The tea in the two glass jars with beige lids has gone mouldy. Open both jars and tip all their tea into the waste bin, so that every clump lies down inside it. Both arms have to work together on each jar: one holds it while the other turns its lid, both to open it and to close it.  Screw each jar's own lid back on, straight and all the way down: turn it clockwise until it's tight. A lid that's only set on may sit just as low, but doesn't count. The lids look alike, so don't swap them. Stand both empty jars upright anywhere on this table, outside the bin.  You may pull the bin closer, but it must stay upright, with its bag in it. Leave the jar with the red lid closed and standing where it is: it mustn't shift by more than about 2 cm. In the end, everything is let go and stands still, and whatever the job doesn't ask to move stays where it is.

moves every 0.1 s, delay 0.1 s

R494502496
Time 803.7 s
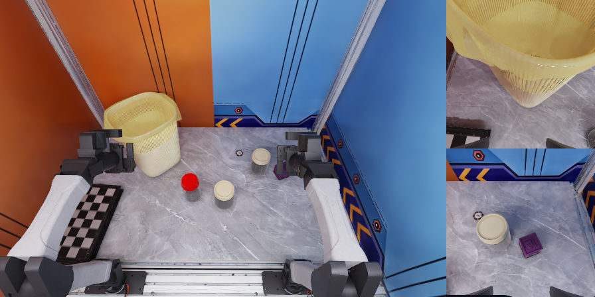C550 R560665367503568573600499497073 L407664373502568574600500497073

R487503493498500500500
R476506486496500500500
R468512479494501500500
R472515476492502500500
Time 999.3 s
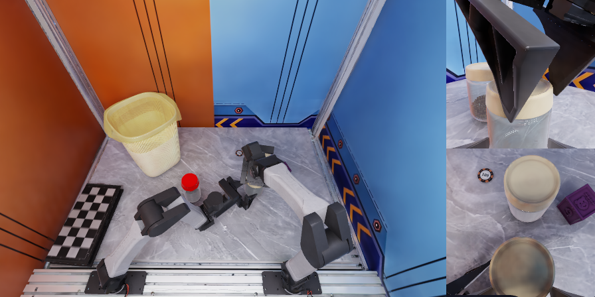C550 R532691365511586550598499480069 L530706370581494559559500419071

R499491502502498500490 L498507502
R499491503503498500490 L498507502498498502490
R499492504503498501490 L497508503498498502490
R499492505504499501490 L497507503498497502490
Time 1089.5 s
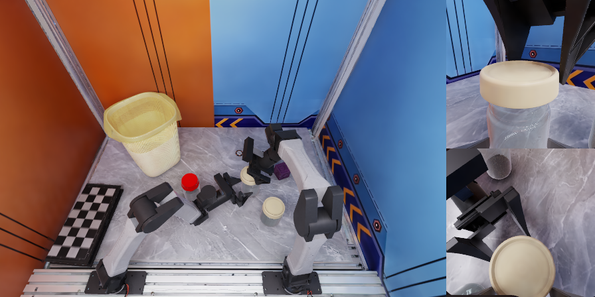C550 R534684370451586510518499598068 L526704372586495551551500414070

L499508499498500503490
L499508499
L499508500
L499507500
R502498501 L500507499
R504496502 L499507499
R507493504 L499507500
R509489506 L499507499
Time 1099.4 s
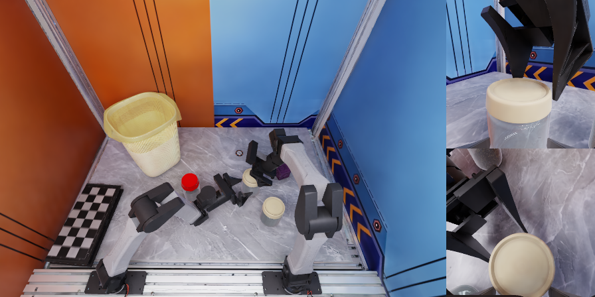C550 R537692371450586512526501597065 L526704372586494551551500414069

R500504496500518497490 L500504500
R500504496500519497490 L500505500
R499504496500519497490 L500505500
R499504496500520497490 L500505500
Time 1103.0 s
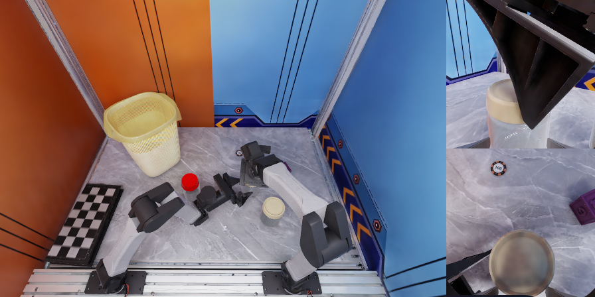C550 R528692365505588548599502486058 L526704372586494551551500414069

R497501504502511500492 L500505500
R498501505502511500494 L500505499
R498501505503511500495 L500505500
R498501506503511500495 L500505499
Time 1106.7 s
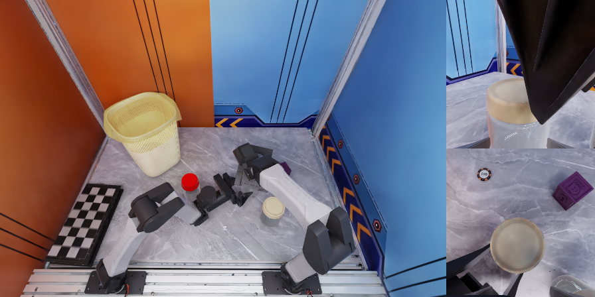C550 R528685357513586550597500475074 L526704372586494551551500414069

R510494491500471501500 L500505499
R506496501501477502500 L500505499
R500496507504482503500 L500505499
R494495510505486504500 L500505499
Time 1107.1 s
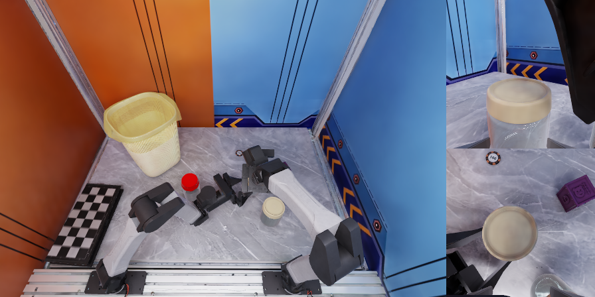C550 R532686356506588547600497494074 L526704372586494551551500414069

R494496511505489504500 L500505499
R495496509505492504500 L500505499
R496498509504494504500 L500505499
R495500509503494503500 L500505499
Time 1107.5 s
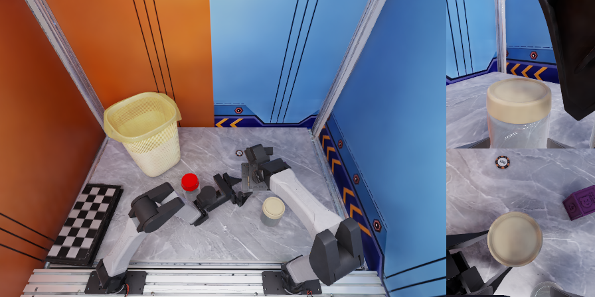C550 R531686358503587549600498498074 L526704372586494551551500414069

R496502510502495503500 L500505499
R496501508502495503500 L500505499
R496498506503496503500 L500505499
R496495505504496503500 L500505499
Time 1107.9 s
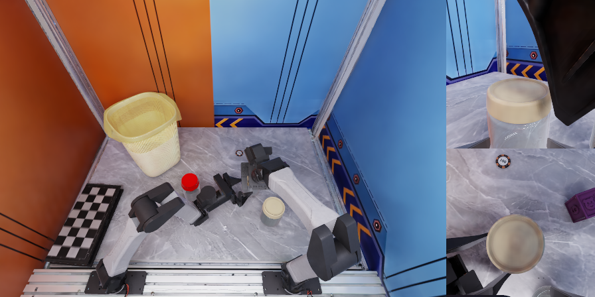C550 R532688359503588548600498499074 L526704372586494551551500414069

R496494504504496503500 L500505499
R496495504504496503500 L500505499
R496495503503496503500 L500505499
R497495502503496503500 L500505499
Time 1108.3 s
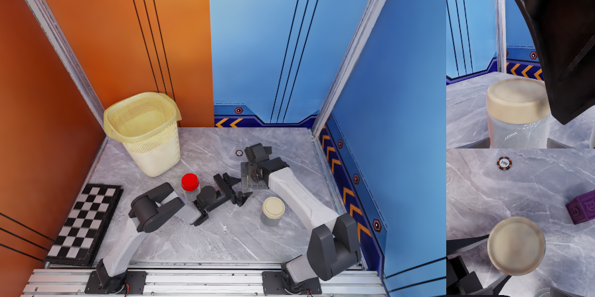C550 R531688360501587550600499501074 L526704372586494551551500414069

R498495501502497502500 L500505499
R499495500502498502500 L500505499
R499494500 L500505499
R500495499 L500505499
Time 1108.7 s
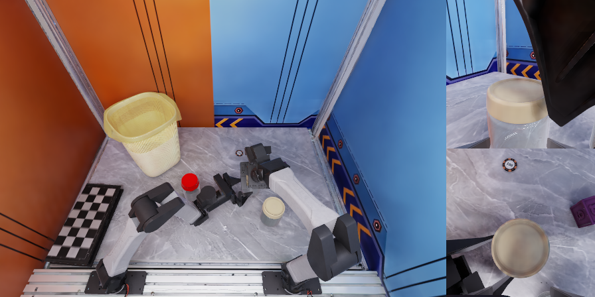C550 R530687360498586550600500503074 L526704372586494551551500414069

R501497500 L500505499
L500505499
L500505499
L500505499
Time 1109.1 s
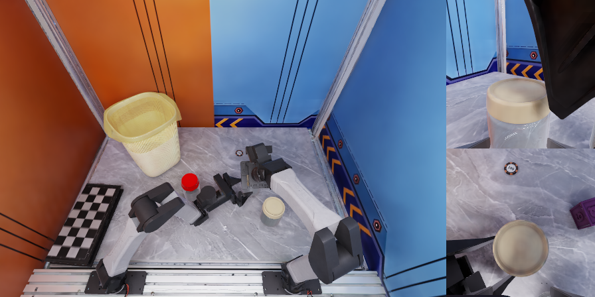C550 R530686360498586552600501503074 L526704372586494551551500414069

L500505499
R500503501 L500505499
R499505503 L500505499
R499508505 L500505499
R499510507 L500505499
R499512508 L500505499
R499514508 L500505499
R498515508 L500505499
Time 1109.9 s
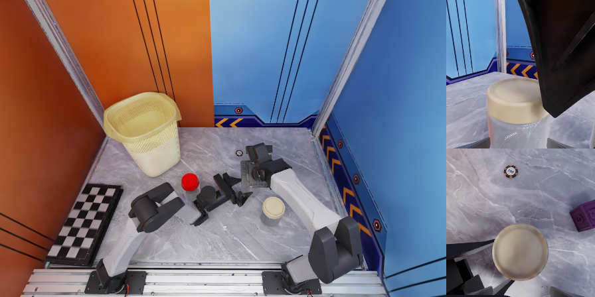C550 R530687362497585553600501503074 L526704372586494551551500414069

R498516507 L500505499
R498514506 L500505499
R499511504 L500505499
R499510502 L500505499
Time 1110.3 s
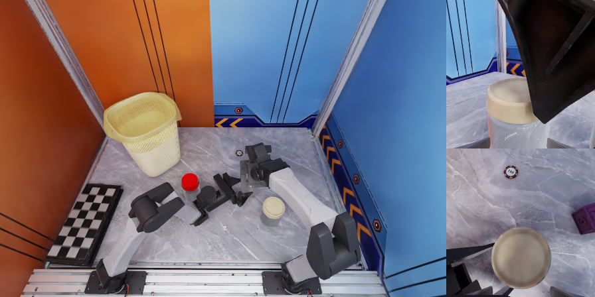C550 R530689364497585553600501503074 L526704372586494551551500414069

R500509501 L500505499
R500509501 L500505499
R500509501 L500505499
R500508501 L500505499
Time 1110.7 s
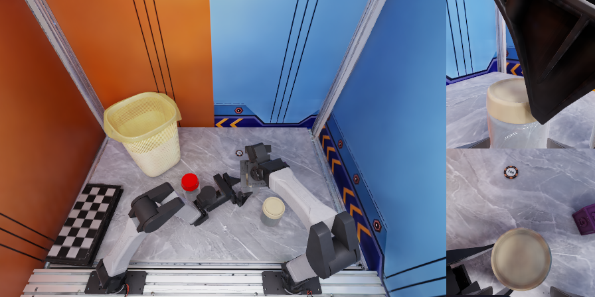C550 R530690364498585552600501503074 L526704372586494551551500414069

R500505500 L500505499
R499502500 L500505499
L500505499
L500505499
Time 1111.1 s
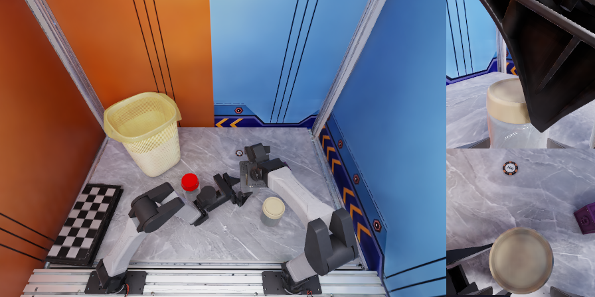C550 R530691364498586551600501503074 L526704372586494551551500414069

R500500502 L500506500
R500501503 L500508500
R499500506 L500508500
R499499508 L500508500
R499497511 L500508500
R498494513 L500508500
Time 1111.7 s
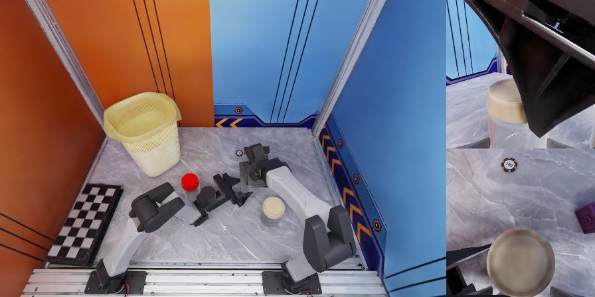C550 R530694364499587549600500503074 L526704372586493551551500414069

R497491514503500501500 L500508500
R496488514504500501500 L500508500
R497488512504500501500 L500508500
R498488510504500501500 L500508500
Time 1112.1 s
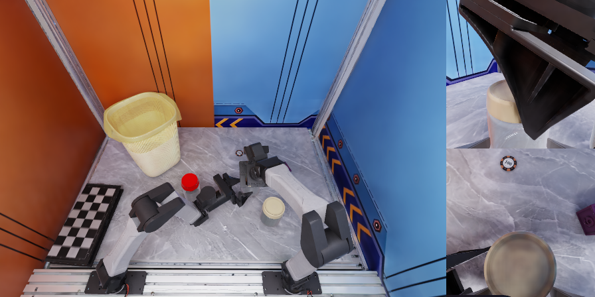C550 R530694366499588548600500503074 L526704372586493551551500414069

R498489510504500501500 L500508500
R498489509504501501500 L500508500
R498489509504501501500 L500508500
R499490508503501501500 L500508500
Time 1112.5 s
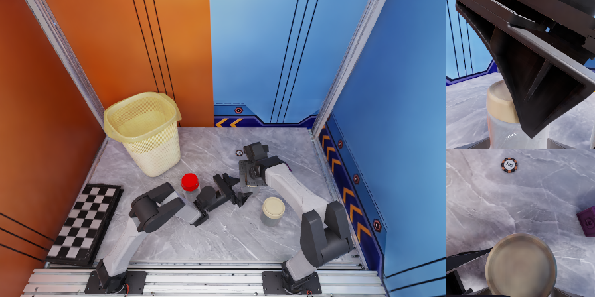C550 R530693367498587549600500503074 L526704372586493551551500414069

R499493506 L500508500
R499493506 L500508500
R499494505 L500508500
R499495504 L500508500
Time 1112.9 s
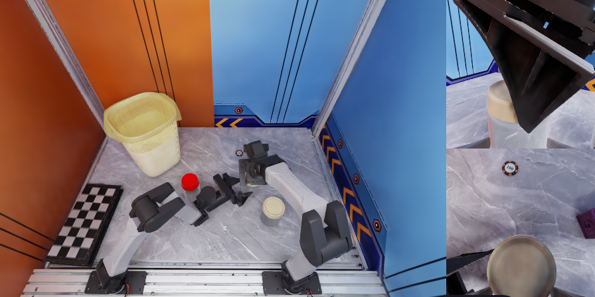C550 R530692367498587549600501503074 L526704372585493552552500414069

R499497503 L500508499499501503490
R499497503 L500508499499501503490
R499497503 L500508499499501503490
R499497503 L500508499499501503490
R500498502 L500508499499501503490
R500498502 L500508499499501503490
R500498502 L500508499499501503490
R500498502 L500508499499501503490
R500499502 L500508499499501503490
R500499502 L500508499499501503490
R500499502 L500508499499501503490
R500499502 L500508499499501503490
L500508499499501503490
L500508499499501503490
L500508499499501503490
R500499501501500500494 L500508499498501503490
R500500501501500500494 L500508499499501503490
R500500501501500500493 L500508498499501503490
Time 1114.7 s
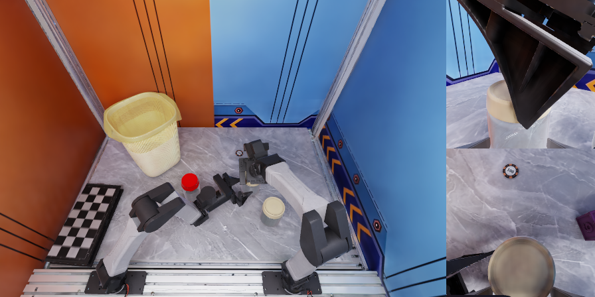C550 R530692368498587550600501503073 L525704373585493552552500415069

R500500501501500500504 L500508499499501503490
L500508499499501503490
L500508499499501503490
L500508499499501503490
R500500501501500500490 L500508499499501503490
L500508499499501503490
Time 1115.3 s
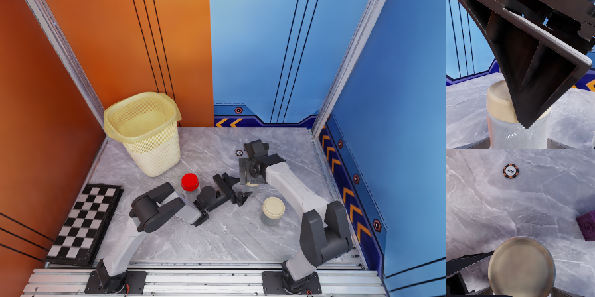C550 R530692368498587550600501503072 L525704373585493552552500415069

L500508498499501503490
R500500501501500500504 L500508498499501503490
L500508498499501503490
R500500500501500500490 L500508498499501503490
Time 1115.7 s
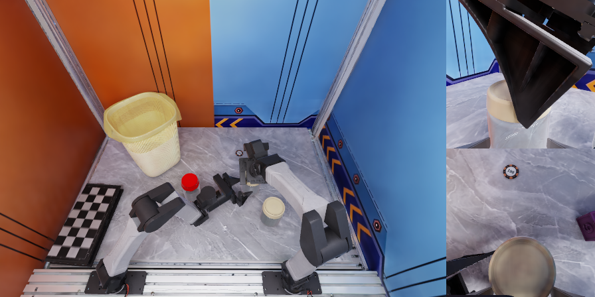C550 R530692368498586550600501503071 L525704373585493552552500415069

L500508498499501503490
L500508498499502503490
L501508497499502503490
L501508497499502503490
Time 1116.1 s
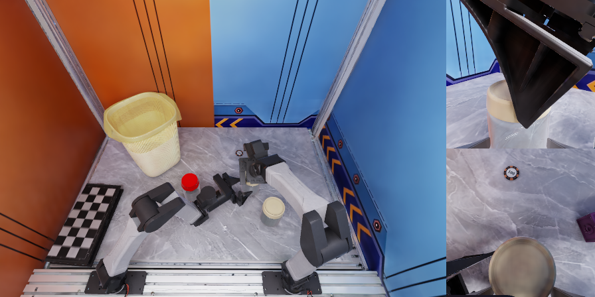C550 R529692368497586551600501503071 L525704373585493553553500415069

L501508497499502503490
L500508497499502503490
L501508497499502503490
L501508497499502503490
L501508497499502503490
L500508497499502503490
L501508497499502503490
L500508497499502503490
L501508497499502503490
L501508497499502503490
L501508497499502503490
L500508497499502503490
L501508497499502503490
R500501499500502500490 L500508497499502503490
R499502500500504500490 L500508497499502503490
R499502500500506500490 L501508497499502503490
R499502500499507500490 L501508497499502503490
R499502500499508501490 L501508497499502503490
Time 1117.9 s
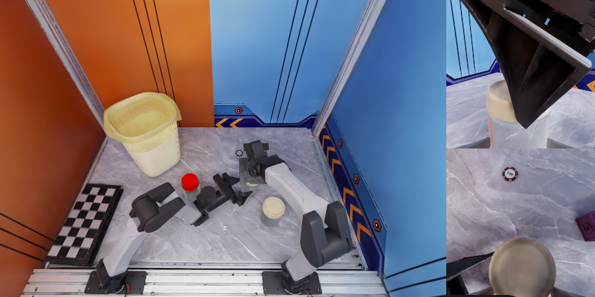C550 R529692368499585552600501501070 L525704373585493553553500415069

R498502500499509501490 L501508497499502503490
R498502500499510501490 L501508497499502503490
R498502500498510501490 L501508497499502503490
R498502500498511501490 L501508497499502503490
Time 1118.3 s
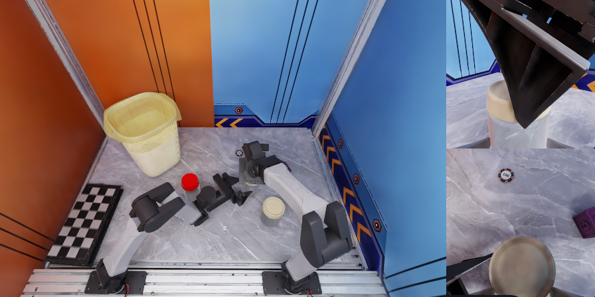C550 R529692368502585553600500495068 L525704373585493553553500415069

R498502501498511502490 L501508497499502503490
R498502501498511502490 L501508497499502503490
R498502502497511502490 L501508497499502503490
R500500500500500500490 L501508496499502503490
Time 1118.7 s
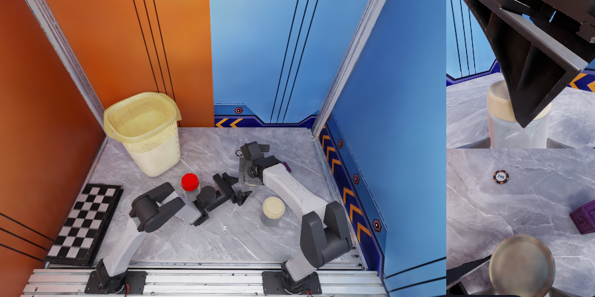C550 R529692368505585553599501489066 L525704373585493553553500415068

R500500500500500500490 L501508496499502503490
L501508496499502503490
L501508497499502503490
L501508496499502503490
L501508496499502503490
L501508497499502503490
L501508496499502503490
L501508496499502503490
L501508496499502503490
L501508497499502503490
L501508496499502503490
L501508496499502503490
L501508496499502503490
L501508496499502503490
L501508497499502503490
R499501500498502501490 L501508497499502503490
R499501500497504501490 L501508496499502503490
R498501500497506501490 L501508496499502503490
R498501500497508501490 L501508496499502503490
R498501500497510501490 L501508496499502503490
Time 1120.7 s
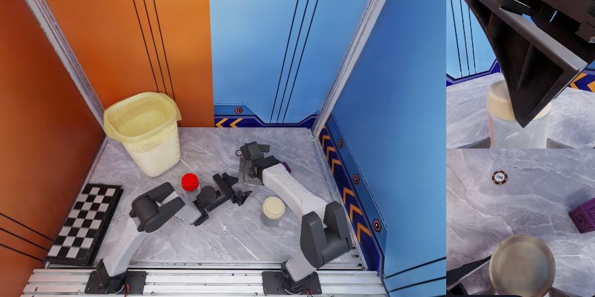C550 R529692368506585553599501488066 L525704373585493553553500415068

R500500500500500500490 L501508496499502503490
R500500500500500500490 L501508497499502503490
L501508496499502503490
L501508496499502503490
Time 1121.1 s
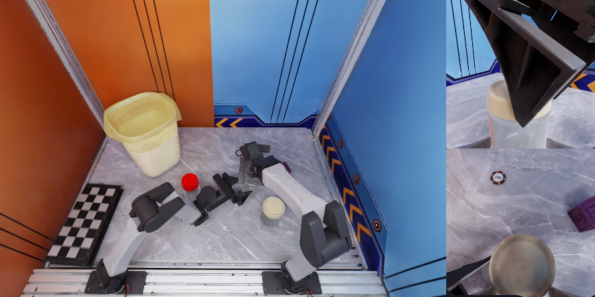C550 R529692368506585553599501487065 L525704373585493553553500415068

L501508496499502503490
L501508496499502503490
L501508496499502503490
L501508496499502503490
L501508496499502503490
L501508496499502503490
L501508497499502503490
L501508497499502503490
L501508496499502503490
L501508496499502503490
L501508496499502503490
L501508496499502503490
R501500500499497500490 L500508498499501503490
R502500500497494501490 L500508500499500503490
R502498500497494501490 L500508500499500503490
R501497499497494500490 L500508500499500503490
R501495498497496500490 L500508499499500503490
R500493498498496500490 L500508499499501503490
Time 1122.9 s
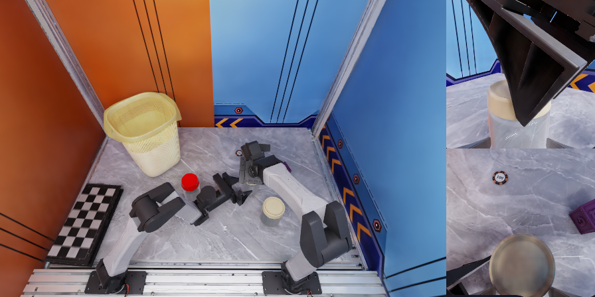C550 R529691368504585553599501490065 L525704373584493553553499415068

R500492498498497500490 L500508499499501503490
R500491498498497500490 L500508499499501503490
R500491498498497500490 L500508499499501503490
R500491498498497500490 L500508499499501503490
R500491498498497500490 L500508499499501503490
R500491498498497500490 L500508499499501503490
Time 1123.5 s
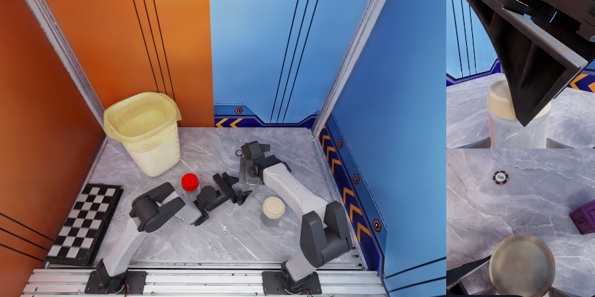C550 R529691368504585553600501490065 L525704373584492553553499415068

R500491499498497500490 L500508499499501503490
R499493499 L499510500499500504490
R498496499 L498513499498500505490
R498500498 L498516499497500506490
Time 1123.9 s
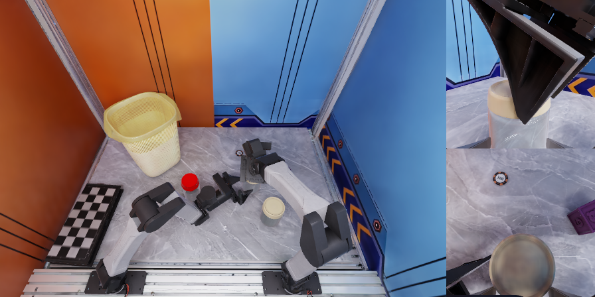C550 R530689368504585552600501491065 L526702373584489553553499415068

R497501499 L497517499497500506490
R498501499 L497517499497500506490
R498501499 L497517499497500507490
L497517499497500507490
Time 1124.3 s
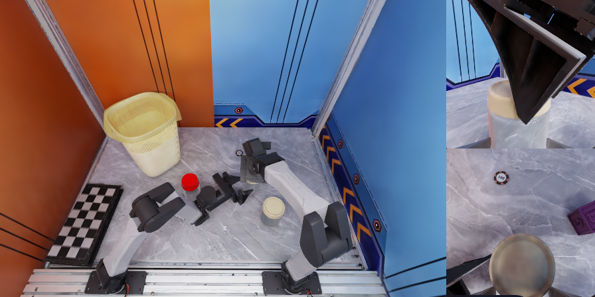C550 R530689368504586551600501492065 L526702373584490553553499415068

R498502500500501500490 L497517499497500507490
R498503500 L497517499497500506490
R498505500500502500490 L497516499498500506490
R499507500500504501490 L497516499498500506490
R498509500500505501490 L497517499497500506490
R498511500500506501490 L498516499497501506490
R498512500500506501490 L497516499498501506490
R498512500500507501490 L497516499498500506490
R498511500500507501490 L497514499498500506490
R498510500500506501490 L497514500499500506490
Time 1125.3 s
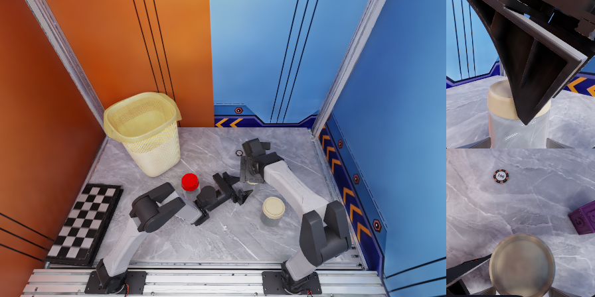C550 R530690368504586551600500492065 L526703373584491553553498415068

R498510500501506501490 L497513500499500505490
R499509500501506501490 L497511500499500505490
R498508500501506501490 L497511500499500505490
R499508501501506501490 L497511500499500505490
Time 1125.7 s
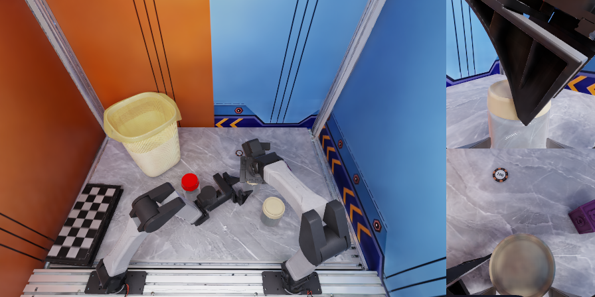C550 R530691368505586550600500491065 L526703373585492553553498415068

R498506501501505501490 L497509500500500504490
R499504502501504501490 L497508500500500503490
R499504502 L497508500500500503490
R500504502 L498507500500500503490
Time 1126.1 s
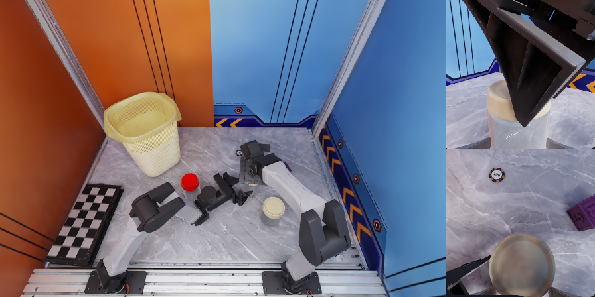C550 R529692368506586551599500487065 L526704373585493552552499415068

R500504501 L498507500
R500503501 L498507499
R501503501 L498507499
R500503500 L498507499
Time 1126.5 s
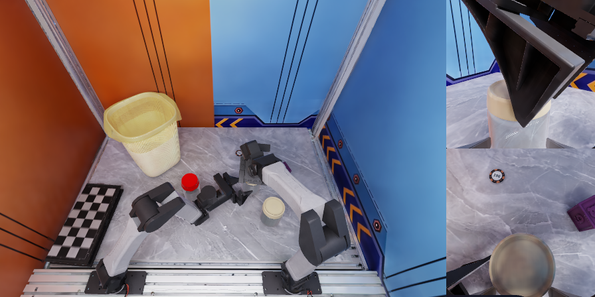C550 R529692368506586551599500487065 L526704373585493553553500415067

R500503500 L498507499
R500502499 L498507499
R500501498499501501490 L499507499
R499501498499503501490 L499507499
R498501498499505501490 L499507498
R498501498499507501490 L499507499
R499501498499508500490 L499507498
